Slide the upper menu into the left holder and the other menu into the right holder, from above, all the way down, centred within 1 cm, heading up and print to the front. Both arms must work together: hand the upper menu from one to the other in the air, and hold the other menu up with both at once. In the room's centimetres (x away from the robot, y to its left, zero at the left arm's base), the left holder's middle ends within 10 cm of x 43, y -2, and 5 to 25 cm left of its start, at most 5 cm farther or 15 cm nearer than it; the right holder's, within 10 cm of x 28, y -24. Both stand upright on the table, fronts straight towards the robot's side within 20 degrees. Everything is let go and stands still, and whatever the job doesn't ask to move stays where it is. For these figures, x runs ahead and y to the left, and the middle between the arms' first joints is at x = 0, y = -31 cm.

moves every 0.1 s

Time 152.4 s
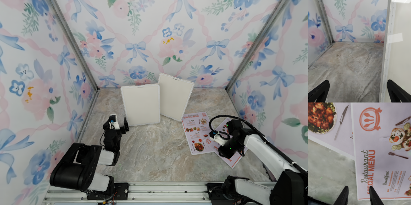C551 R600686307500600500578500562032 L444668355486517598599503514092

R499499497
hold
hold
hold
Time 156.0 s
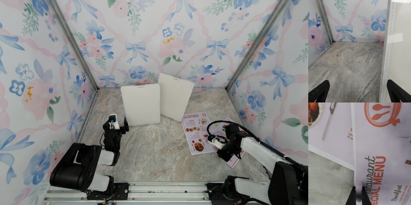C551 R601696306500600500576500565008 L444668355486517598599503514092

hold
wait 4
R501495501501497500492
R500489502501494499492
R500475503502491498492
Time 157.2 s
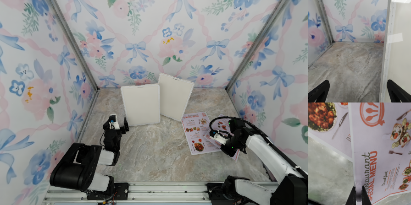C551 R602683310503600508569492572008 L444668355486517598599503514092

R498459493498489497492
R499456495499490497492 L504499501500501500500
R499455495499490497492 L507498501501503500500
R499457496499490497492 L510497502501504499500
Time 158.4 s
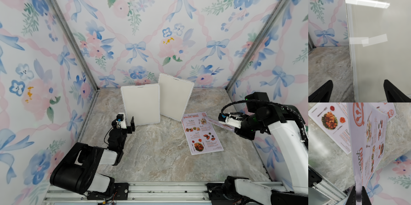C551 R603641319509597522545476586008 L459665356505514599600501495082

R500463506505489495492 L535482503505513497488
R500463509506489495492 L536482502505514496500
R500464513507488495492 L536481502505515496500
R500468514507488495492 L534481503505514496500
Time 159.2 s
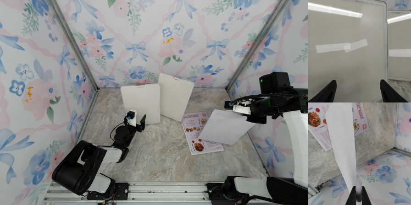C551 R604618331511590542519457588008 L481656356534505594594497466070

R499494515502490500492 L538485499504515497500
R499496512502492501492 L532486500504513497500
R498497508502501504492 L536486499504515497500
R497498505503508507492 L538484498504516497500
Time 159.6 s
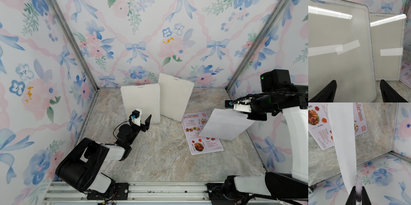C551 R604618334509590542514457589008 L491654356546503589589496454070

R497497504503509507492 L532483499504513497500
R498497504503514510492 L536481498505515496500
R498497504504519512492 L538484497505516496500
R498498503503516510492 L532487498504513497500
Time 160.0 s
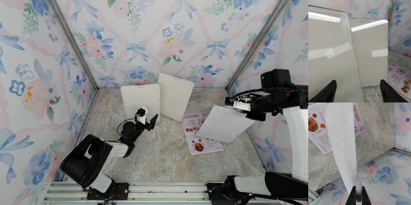C551 R604617334508590542525457587008 L500651356557499582582496443070

R498498503504521513492 L535483496505514497500
R498498503504527515492 L538480495505516496500
R498498503504523513492 L532483497504513496500
R499498503504529516492 L535484496504515496500
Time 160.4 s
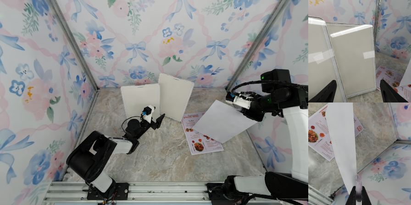C551 R604617334508590542549459577008 L511647355569495573572496431070

R499498503505535519492 L537484495505516496500
R498498503504529516492 L531485496504513497500
R498498503505535519492 L535483494505514497500
R499498503505543523492 L537482492505516496500
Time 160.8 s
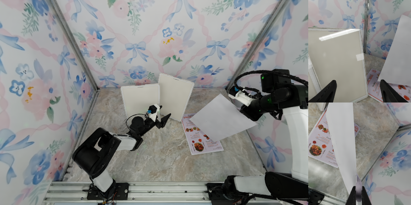C551 R604617334508590542575466557008 L521644354577491563563497422070

R499498503505535519492 L531486495504513497500
R498498503505542523492 L534487493504515497500
R498498503506550526492 L536485492504516497500
R499498503505541522492 L531487494503513497500
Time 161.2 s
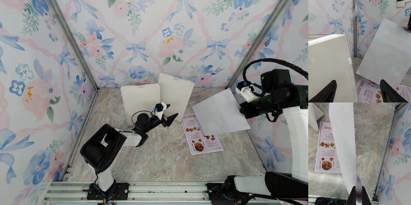C551 R604617334508590542594479527008 L530641353584487552553498415070

R499498503506546525492 L533486492503515497500
R499498503506553528492 L536487492503516497500
R499498503505543523492 L530491494503513498500
R499498503505547525492 L533490492503515498500
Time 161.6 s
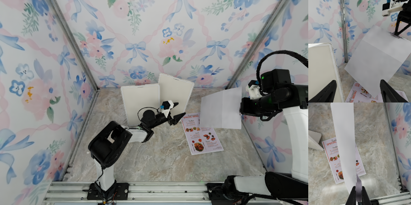C551 R604617334507590542598502479008 L541637351591482538539501408070

R499498503506552527492 L536490491503516498500
R500498503506558530492 L544487491503519497500
R500498503506560531492 L547487489503520498500
R500498502506557529492 L546490487503521499500
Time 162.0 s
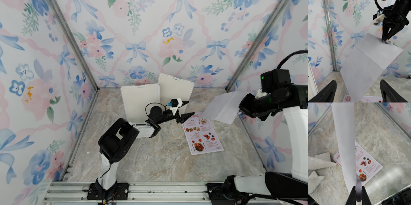C551 R603617335506590542571526435008 L554631349595476520522505403070

R500498502506555528492 L545491488502521499500
R501498502505548524492 L542494489502520499500
R501498503505540520492 L537497489501518500500
R501498503504532516492 L531499490500515501500
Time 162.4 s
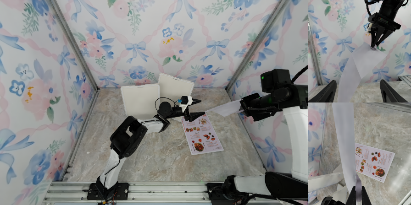C551 R603617335506590542530539413008 L566627347596472501504511401070

R501498502504526513492 L525500491499513502500
R501498502503521510492 L521500493499511502500
R501498502503517508492 L518502495499509502500
R501498502503514507492 L516504496498507502500
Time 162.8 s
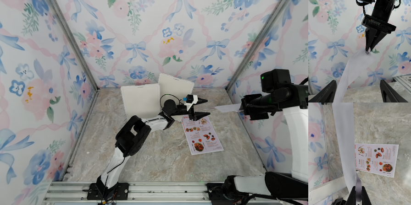C551 R603617335506590542511542410008 L571625345596472492495513401070

R501498502503512506492 L515505497498506502500
R501498502502509504492 L511506498498505502500
R501498502502510504492 L511505499498504502500
R501498502502511505492 L511504499498504502500
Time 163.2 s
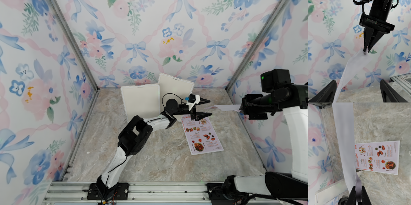C551 R603617335506590542500542409008 L574625344595472487490514401070

R502498502503513506492 L513503498498505502500
R502498502502511505492 L512504498498504502500
R501498502502508504492 L509506499498503502500
R501498502502505502492 L506507500497502502500
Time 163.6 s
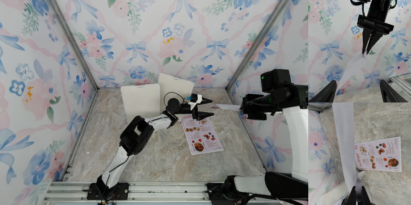C551 R603617335506590542491543410008 L576624343594471484487514402070

R502498502502504501492 L505507501497501502500
R502498502502503501492 L505506501498501502500
R502498502502502501492 L505505501
R502498502 L504505501
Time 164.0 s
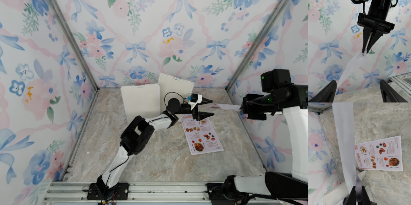C551 R604617335506590543489543410008 L576625344595472483487513402070

R501498502 L503504500
R500498502 L502502500
hold
hold
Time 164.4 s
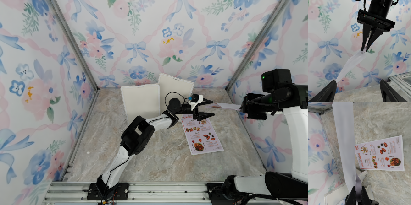C551 R604617335506590543488544411008 L577626344595473483486512402070

hold
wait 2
L500499500503500499490
L501499500506500499490
L503497499512500498494
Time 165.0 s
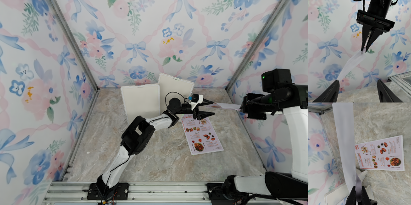C551 R604617335506590544488544411008 L578625343595473482486514402061

L505496499518500497500
L506496499522499497500
L507497499525499497500
L507499498526499497500
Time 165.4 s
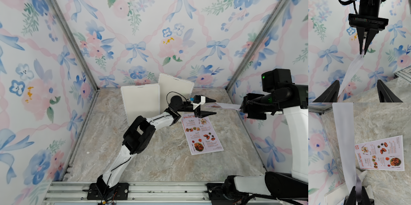C551 R604617336506590544488544411008 L580623343593473477487535407060

L507500498526499497500
L507501499526499497500
L508501499526500497500
L508501499527500497500
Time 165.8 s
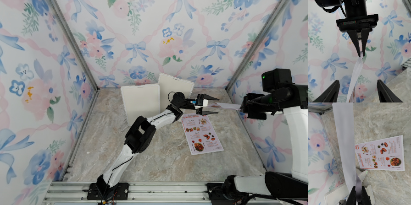C551 R604617336506590544488544411008 L581621343592475471489555418060

L508502499526500498500
L507503499524499498500
L507504499522499498500
L512505497515499500484
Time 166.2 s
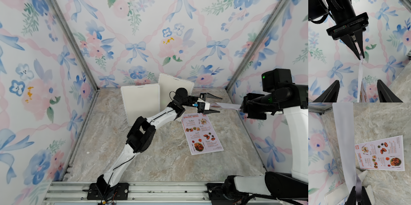C551 R604617336506590544488544411008 L583619343592480465492575434060

L516506495509500501484
L517506494504500502492
L514507495
L511506498
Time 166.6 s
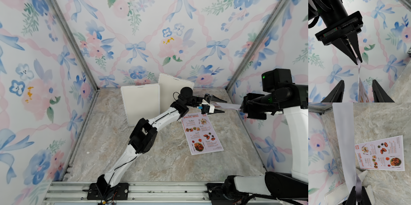C551 R604617336506590544488544411008 L588619340591483462491580441045

L509504501
L509502502
L510502501
L511502501
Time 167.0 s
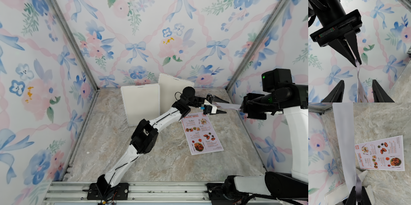C551 R604617336506590544488544411008 L591619339591483461490580442045

L509503502499497500500
L506503503499497500500
L504503505499497500500
L503503506499497500460
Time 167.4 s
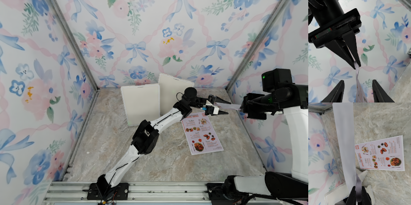C551 R604617336506590544488544411008 L592619338591483461490580441035

L502503506499497500460
L502503505499497500476
L501502505499497501492
L501503504499498501492
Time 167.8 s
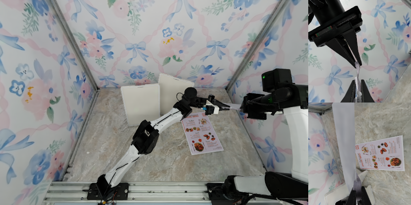C551 R604616336506590544488544411008 L592619339591483463491580441008

L501502503499498501492
L501502502
L501502502
L500501502
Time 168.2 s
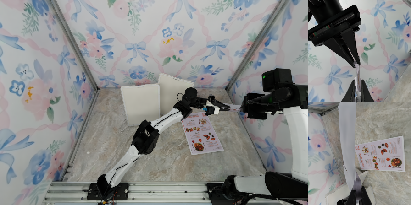C551 R604616336507589544488545411008 L593620339591483463491580441008

R499501498 L500500502
R498501498
R498501498 L499498501
R498501498 L499498501
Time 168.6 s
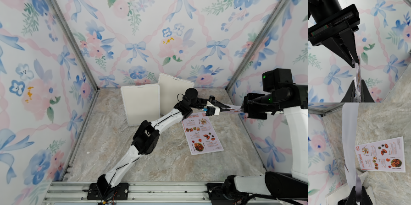C551 R605616336507589544488545411008 L593620339591483463491580441008

R499501498 L499498501
R498501498 L499498501
R498501498 L499498501
R498501499 L499498501
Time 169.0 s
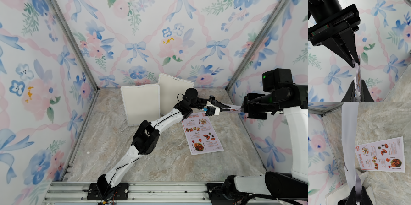C551 R605616336507589544488545411008 L593620339591483463491580441008

L499498501
L499498501
L499498500
hold
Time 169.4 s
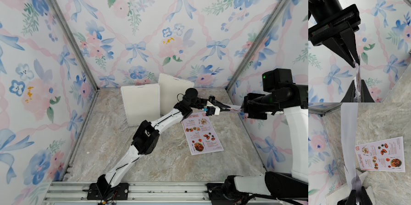C551 R605616336507590544488545411008 L593620339592483463491580441008

hold
hold
hold
R500501499500500500522
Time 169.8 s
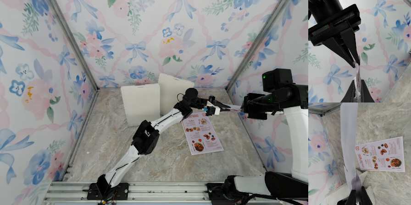C551 R605617336507590544488544411010 L593620339592484464491580440008

R500501499500500500522
R500500500500501500517
R504499502 L498494496503502498492
R505499503500502497500 L498493494503503497492
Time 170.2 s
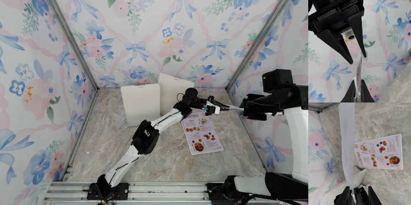C551 R603617335504590543488543411029 L593622341593485466490578438008

R505499503501502497500 L499493493503503497492
R504493499504502497500 L498493494503503497492
R502487494507501497500 L499494494503503498492
R500482491510501497500 L496493500499502499492
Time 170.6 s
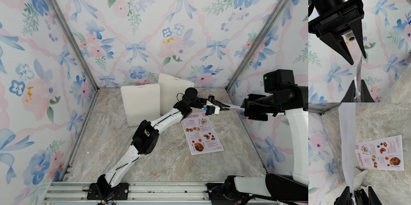C551 R604616334506589544487545411029 L593620340592484465491579440008

R499479489511501497500 L493494506495500500492
R499485494508500498500 L486489515488498501492
R500493501505500499500 L479483522482496502492
R500499506 L475471520478496502492
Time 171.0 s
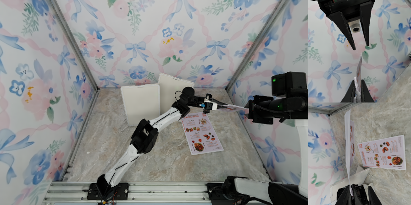C551 R603611330507585552488552416029 L591619342592482466490574434008

R500500507502499499500 L473454513478496500492
R499500507 L476449505481496498492
R499499507 L478448497483497498492
R499499507502498499500 L479453494482498499492
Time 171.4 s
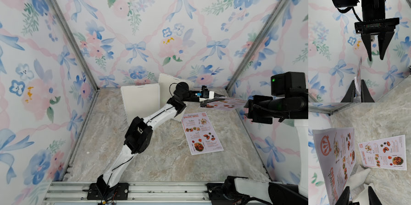C551 R603611330507585552489553416029 L582605344593476472491559420008

R499500507502498499500 L480459495481498500492
R499500507502498499500 L478461496481498500492
R498500506502498499500 L476461496482497500492
R498499506503497499500 L475462496483497500492
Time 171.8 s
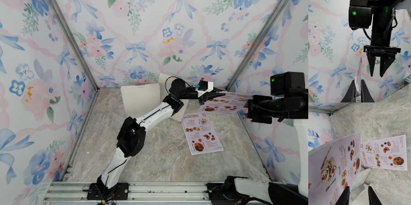C551 R603611331507585553489553416029 L577595341593473475490547412008

R498499506503497498500 L472462497484497501492
R498498506503497498500 L470463497484497501492
R497497506503497499500 L471468499484496502492
R498498505503498499500 L470472501485496503492
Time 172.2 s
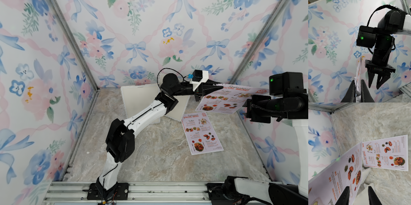C551 R602611332506584554490554416029 L568581338593470479492537407008

R498498504502498499500 L469474502485496504492
R498499504502498499500 L470478503485496505492
R498498504502497499500 L468479504485496505492
R498498504502497499500 L467480504485496505492
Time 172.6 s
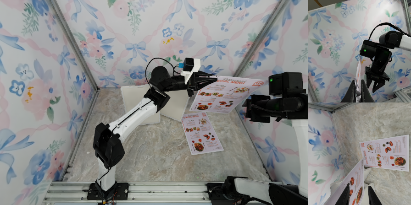C551 R602611332506584554492555417029 L556569336594469485493527404008

R498499504502497499500 L468483504486496505492
R497499504502497499500 L467485504486496505492
R496499504503497499500 L467486503486496505492
R496499504503497499500 L468487502487496506492
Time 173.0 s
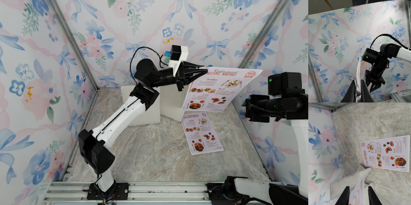C551 R601611333506583555493555417029 L544560336595470492497518402008

R497498505503497499500 L467488501487497506492
R497498505503497499500 L466488501487497506492
R497498505503497499500 L466488501487498505492
R496499505503497499500 L465487500488498505492
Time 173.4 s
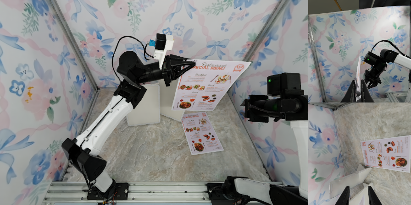C551 R601611333505583556495556417029 L532554336596473499501508400008

R496498505503497499500 L464484498488498505492
R496498505503497499500 L464483496489498504492
R497498506503497499500 L463482493489497504492
R497498506503497499500 L462482492489497504492
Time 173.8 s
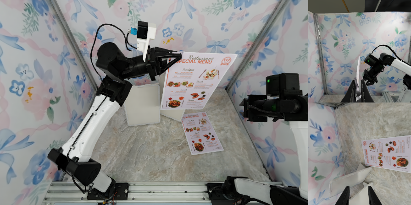C551 R600611334505582557497557418029 L520547336597475505505501400008

R496498505503496499500 L464484494489497504492
R495498506503496499500 L463485495489497504492
R494498506504495499500 L464488495488498504492
R494498506504495499500 L465489496488498504492
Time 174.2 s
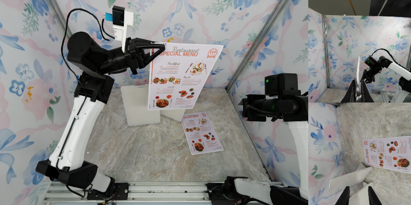C551 R599612335504581558499558419029 L509541334597478511510495401008

R494498507504495499500 L465489494487498503492
R493497508505494499500 L464488492487497503492
R492498508505494499500 L467490492488497503492
R490498510505493499500 L471491492489498503492
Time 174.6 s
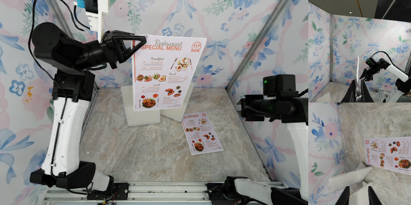C551 R598612336503580560502560420029 L496535333597481518516488402008

R488497511507492499500 L476493493490499503492
R484497515508489498500 L485499497491500502492
R482497517510487498500 L494504502492501501492
R476496522513483497500 L500508507492501500492
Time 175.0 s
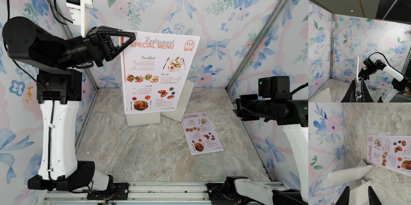C551 R594613338499578563510563423029 L490531329597483520517485403008

R472496526515480496500 L500508509494500500492
R468494529517478496500 L500508509495500500492
R466492531519477495500 L500508509495500500492
R465491532520476495500 L500507509496499500492
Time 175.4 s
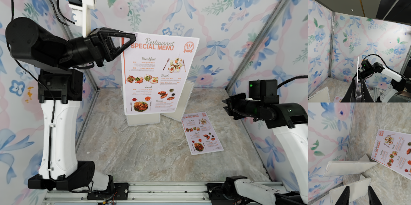C551 R586616344489571569527569433029 L490532330597484519516481403008

R464490531521476495500 L500504506
R464488531522476495500 L499502504
R463488531523476496500 L499501503
R462488530523475496500 L499500502
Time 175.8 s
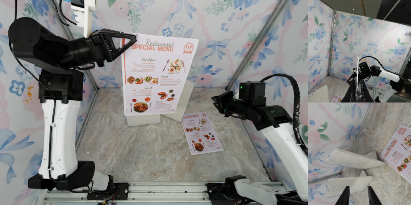C551 R575618352475561575545576454029 L490533331597485520516478404008

R461488530523475496500
R460489530523475495500
R459492530522475495500
R459494529522475495536
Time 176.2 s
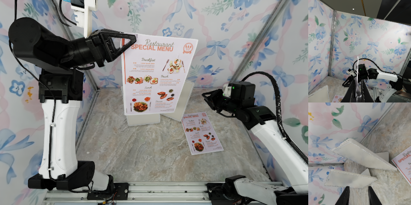C551 R565619360460550577556579478038 L490533331597485520517479404008

R459494527522475495536
R459494525523475496518
R459494524523475496500
R459495522524475496500
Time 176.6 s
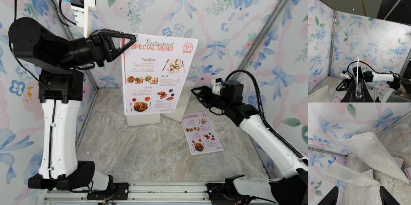C551 R554621367445541573562578503064 L490533331597485520517479404008

R459495521524475496500
R459496519524475496500
R459496518524475496500
R459496517524475497500
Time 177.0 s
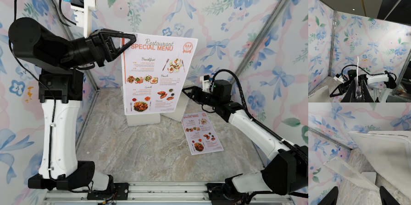C551 R543625373432533565562573529064 L490533331597485521517479404008

R459493516525475497500
R460488516526475498500
R460484515528475499500
R460485513528475499500
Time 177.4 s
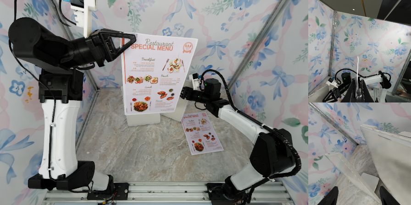C551 R534628378421527556557565550064 L490533331597485521517479404008

R461489511527475499500
R463492509526476499500
R467493507524478500500
R473492504520481500500
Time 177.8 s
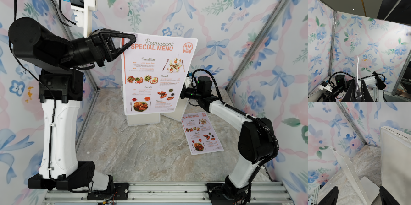C551 R523629382411518541544551574064 L490533331597485521517479404008

R477492502518484501500
R481491501516486501500
R483494501514487501500
R484496501512488501500
